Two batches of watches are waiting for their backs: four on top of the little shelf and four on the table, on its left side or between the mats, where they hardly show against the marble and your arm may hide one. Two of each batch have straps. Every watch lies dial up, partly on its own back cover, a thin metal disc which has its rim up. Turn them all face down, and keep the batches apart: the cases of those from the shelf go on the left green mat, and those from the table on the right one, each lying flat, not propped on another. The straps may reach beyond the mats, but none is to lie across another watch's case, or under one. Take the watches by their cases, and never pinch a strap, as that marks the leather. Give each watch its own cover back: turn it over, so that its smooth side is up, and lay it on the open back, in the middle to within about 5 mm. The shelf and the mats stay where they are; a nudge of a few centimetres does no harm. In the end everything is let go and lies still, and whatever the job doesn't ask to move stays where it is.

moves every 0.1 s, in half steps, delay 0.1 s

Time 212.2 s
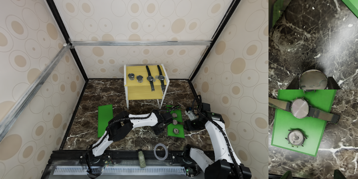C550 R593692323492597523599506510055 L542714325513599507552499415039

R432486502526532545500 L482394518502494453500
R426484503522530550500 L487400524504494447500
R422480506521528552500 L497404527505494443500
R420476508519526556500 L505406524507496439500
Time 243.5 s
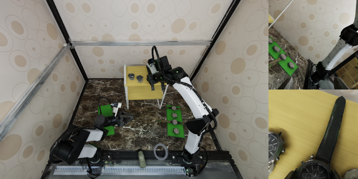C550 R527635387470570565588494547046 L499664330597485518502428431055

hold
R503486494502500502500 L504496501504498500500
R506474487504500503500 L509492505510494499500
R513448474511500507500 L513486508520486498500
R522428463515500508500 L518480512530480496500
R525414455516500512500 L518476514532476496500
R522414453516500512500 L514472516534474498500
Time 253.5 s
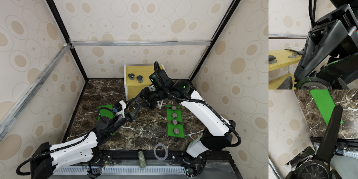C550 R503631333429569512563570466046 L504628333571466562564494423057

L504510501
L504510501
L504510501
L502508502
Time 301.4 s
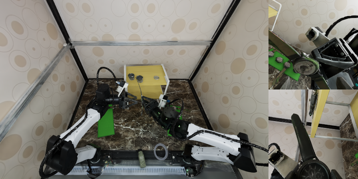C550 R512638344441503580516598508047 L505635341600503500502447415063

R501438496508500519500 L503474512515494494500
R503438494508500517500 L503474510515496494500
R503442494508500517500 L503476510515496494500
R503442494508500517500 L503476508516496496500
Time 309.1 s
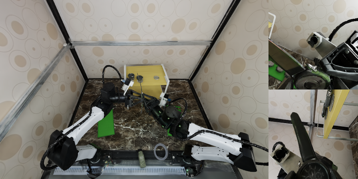C550 R512630344441495581508599511047 L513630342600501501501453412052

L500502500500498500490
L500498500502498500490
L500498502502498500490
L498498502502498500495
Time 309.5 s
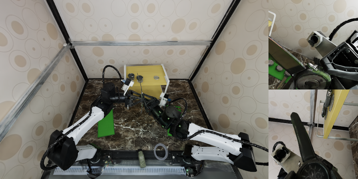C550 R512630344441495581508599511047 L513631342600501501502452412047

L498498502502498500495
L500498500502498500495
L500498500502500500505
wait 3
R498500500500500500514
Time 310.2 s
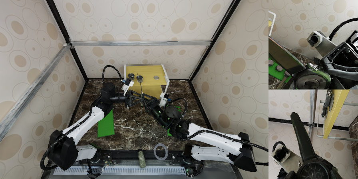C550 R512630344441495581508599511047 L513631342600501501502452412047

R498500500500500500511
R500500500500500500507
hold
hold
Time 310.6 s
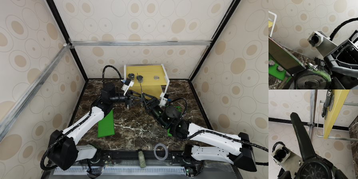C550 R513630344441495581508599512058 L512631342600501502502453412047

hold
R509500495 L486498498
R521500489 L471498497
R535502488500500498500 L449498496500496502500
R541510489497500492500 L435502492502494504500
R533520508495500474500 L424512489507488511500
R523528523491500459500 L420528490508480519500
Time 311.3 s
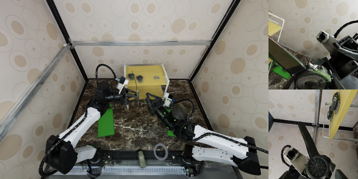C550 R519626341442492581505599513058 L503627344600501509509458410047

R512530535489500447500 L419548496507476527500
R506518535489496443500 L419558500508474533500
R499522522490496453500 L444550501503482528500
R499532524490494449500 L444552505504482532500
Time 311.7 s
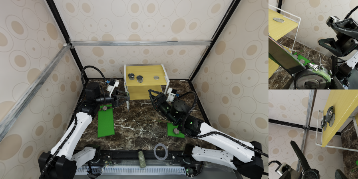C550 R523624348443505582524596511058 L489631345596512525528467410047

R501538528489496445500 L438556506507480537500
R503530524490496455500 L450548502506484530500
R507522527490498455500 L446554501506486535500
R512522529490498451500 L444562501507488539500
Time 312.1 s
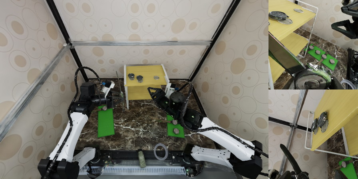C550 R523626351444519581542590508058 L481637346590525535541476412047

R515516538489498443500 L432570506508488547500
R517518540488498439500 L431580509507488554500
R519522538488498437500 L434592506501494556500
R521528536488498435500 L436594504499498559500
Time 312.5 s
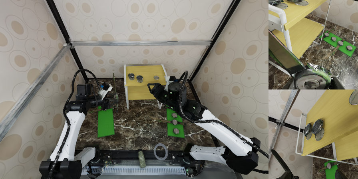C550 R524624358450533581562578506058 L471645349578543545552494415047

R525530535486498435500 L438596504497502559500
R528528535486500435500 L439598499497506559500
R533526536486500435500 L441598497495510559500
R535526536486502435500 L443598495493512557500
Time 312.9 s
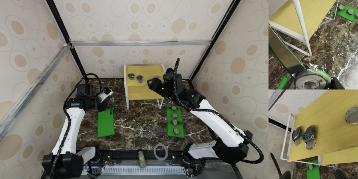C550 R526623365460547579580560505058 L462657351563563545551510415047

R533530524488502449500 L461576493491508541500
R535530524488502449500 L462580489489510540500
R539528525487504445500 L462590487487514542500
R533518524490504455500 L470582484484512532500
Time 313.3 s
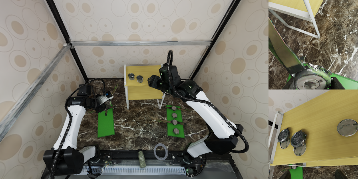C550 R528622369470556577591542505058 L455665352548576544543523413047

R535522524490504453500 L469594480478514535500
R541528521487506447500 L471600475478518537500
R537522520490506455500 L479586474479514529500
R537524520490506453500 L476594471478518531500
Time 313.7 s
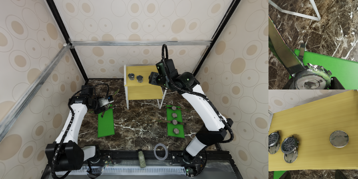C550 R530621374480561577597526505058 L450676351537586536533524409047

R542528517487506447500 L474596473478520535500
R538522517489506457500 L481584474479518529500
R540526517489506461500 L478592470475520529500
R546534512488506465500 L476594467476522531500
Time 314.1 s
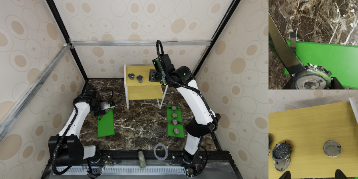C550 R532621377489564576599511505058 L447685349526592528521523405047

R539526509491506473500 L482582468477520527500
R536524512491506479500 L483586462473524528500
R532524514492506483500 L481582462473526529500
R528524515492506487500 L485572462475520523500
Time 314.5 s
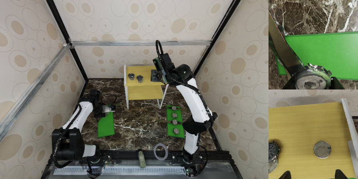C550 R536621379494566575600504504058 L444695348515597519507519402047

R524530515493506489500 L486572455471522524500
R520532514493504489500 L487564457471522524500
R516532512493504491500 L491560457470520520500
R514518512498504496500 L490558453472516518500
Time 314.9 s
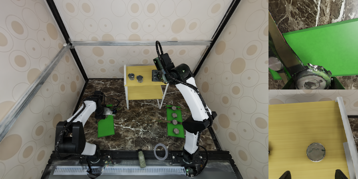C550 R538625381498568573600499503058 L443702347506599511494511401047

R511508511 L490550453475512513500
R511506509 L492548453475510511500
R511500505 L494544454477508507500
R510500503 L497542456478504505500
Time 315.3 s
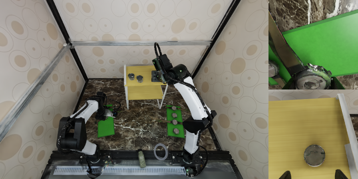C550 R539628383499569573600499502058 L442706346501600507488507401047

R511500505 L497542456480502504500
R511504507 L499542458480502502500
R511506509 L499544458480502502500
R511504505 L499538460482500502500
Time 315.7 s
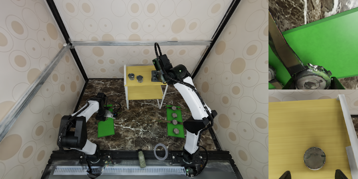C550 R539629385499568573600499502058 L441709346500600506486506401047

R510500501 L499532458482500502500
R512494497 L501526458482500502500
R512494497 L501526458482500500500
R511496495 L501526456480500500500
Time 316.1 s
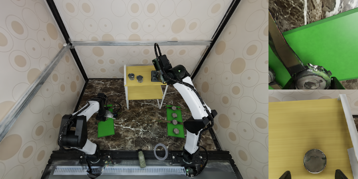C550 R538629385499568573600499503058 L442709347500600507486507401047

R511496495 L501526456480498500500
R511496495 L499522460482498500500
R510498497 L500512470488498501500
R506502499 L500504482492500501500
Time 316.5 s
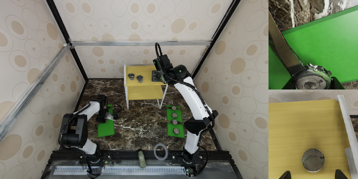C550 R539628385499568574600500502058 L441712342499600501486500401047

R504504500 L501500490
R500506500 L500500496
R502506500
R502506500
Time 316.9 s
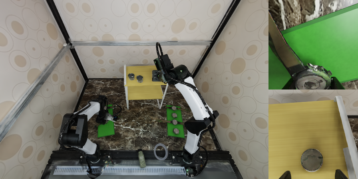C550 R540628385499568574600500502058 L441713341499600499486498401047

R500506500
R500506500
R500506500
R500504500
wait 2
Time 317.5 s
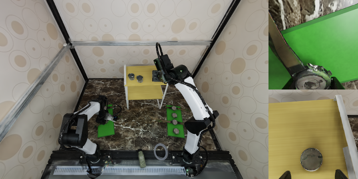C550 R540628384499568573600499502058 L441713341499600498486498401047

R499506504 L500506502502500500507
R499512506 L500514502
R497518510 L500526502
R494518515 L500534502
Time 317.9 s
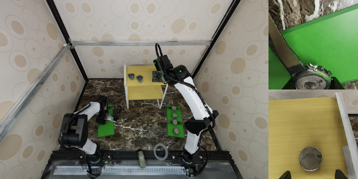C550 R540632384501570571600497502058 L441714340499600498486498401047

R492506517506500503500 L500534504
R494498519509500507500 L501528508
R494494519511498507500 L501516510
R498494516509498507500 L501508510
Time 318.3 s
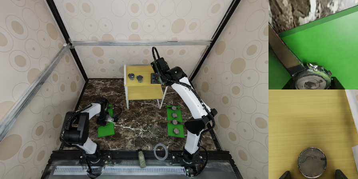C550 R539636387502571571600497501058 L441718340499600497486497401047

R496496515507498505500 L501504508
R496500515504498503500 L501504506
R494504513 L500504504
R494506513 L500502504
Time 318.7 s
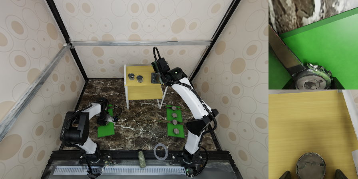C550 R540636388501569572600498500058 L441719341499600499486498401047

R495508511
R495512511
R497512506500496500495
R497512504498494498495
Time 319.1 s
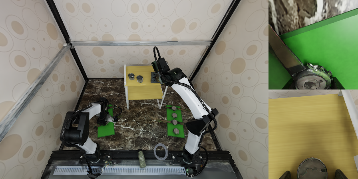C550 R539636390501567574600500500056 L441719341499600499486499401047

R498512500498494498494
R498512500496494499495
R500512498496496499500
R500512498496496497500
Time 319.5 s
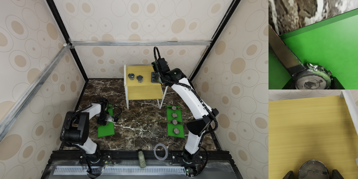C550 R539636390500567574600500500049 L441719341499600499486499401047

R500512498496496497500
R500512498496496497500
R500512498496498499495
R500512496496498499495
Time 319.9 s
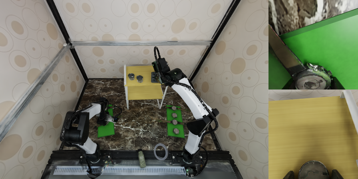C550 R539636390499567575600500502047 L441719341499600499486499401047

R501512496496500497494
R503510496496500497494
R505510495496500497494
R505510495496500497494
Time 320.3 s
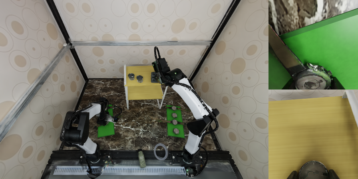C550 R538636390498567575600501502039 L441719341499600499486499401047

R506510497496502497494
R506510497496502497494
R505510495496502497495
R505510495496502497507
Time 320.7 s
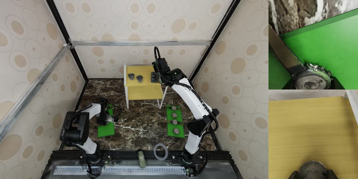C550 R538636390497567575600501503038 L441719341499600499486499401047

R506510497496502497500
R506510497496502497500
R506510497496502497500
R506510497496502497500
R506510497496502497500
R506510497
R506510497
R506510497
R506508497 L500500500500500500514
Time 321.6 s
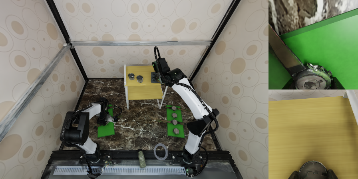C550 R538636390497567575600501503038 L441719341499600499486499401047

R506510497 L500500498500500500511
R506510497 L500500498500500500506
R506508497
R506508497
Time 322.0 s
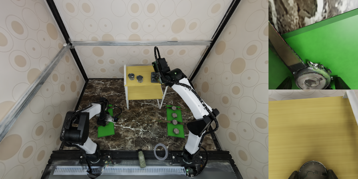C550 R538636390497567575600501503038 L441719341499600499486499401058

R506510497
R505500493498502498500 L500488498
R502490488500500498500 L500474500
R502476480504500500500 L500448500
R501458472508498501500 L501424506
R499438462512498502500 L520412512511494493500
R495418456519496508500 L537418507515488488500
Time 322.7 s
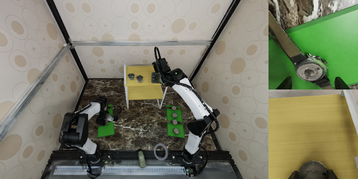C550 R540636388500568573600498502038 L442711342499600500486500401058

R484414450521496520500 L558430499520482479500
R477412446524496529500 L571434501525474471500
R473422447524500543500 L573436507528470462500
R469438447521500554500 L573440507529468458500
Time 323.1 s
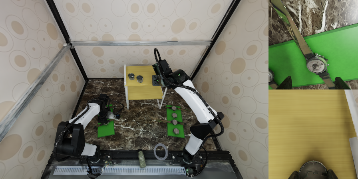C550 R540634378498569572600498505038 L451701341508599512494512401058

R462448456520502564500 L575448507527470454500
R451446464523500570500 L578448511526472450500
R444442469523500574500 L579442518526474446500
R442446469523498576500 L577438523525476444500
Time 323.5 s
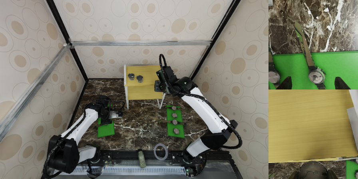C550 R540638368488570570599515502038 L460694339525594524510523403058

R440442473524500578500 L577432523525480442500
R442438475524500578500 L579430522525484440500
R440430475524498580500 L579424522523488439500
R440430475524498580500 L580420524522490437500
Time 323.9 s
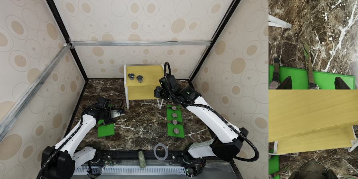C550 R537644361475568569593536499038 L470687340543583535525526407058

R442432473524498580500 L580416524520494435500
R442432473524498578500 L579412522520498433500
R443430477524498578500 L579404520518502431500
R445426479524498580500 L579398518518506431500
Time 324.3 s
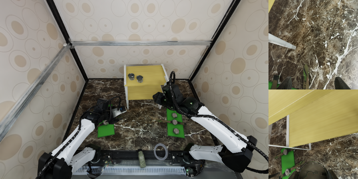C550 R534649353462562569584555496038 L479680341561568540535522409058

R447424480524498580500 L579392516516512432504
R449422482522498580500 L578390514516516434500
R450416484522498582500 L576386513514522434500
R452412486522498582500 L576386509512526436500
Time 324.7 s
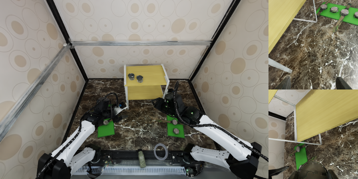C550 R532654348452554569570571493038 L489670342579548538537512408061

R454412488522496582500 L573386505510530438500
R456406487524496582500 L573386501509532440500
R456404489524496582500 L566390498509538442500
R458400489524496582500 L562392496509540444500
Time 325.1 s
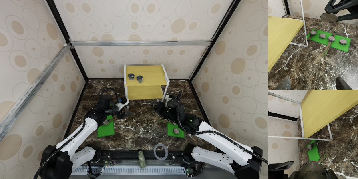C550 R530659345443543570552585490038 L499661343592528526528499404061

R463392494525496569500 L542406495515532458500
R467388496525496569500 L539410491517532462500
R469388494525494569500 L537412489518532466500
R473394491524494564500 L531422492518528470500
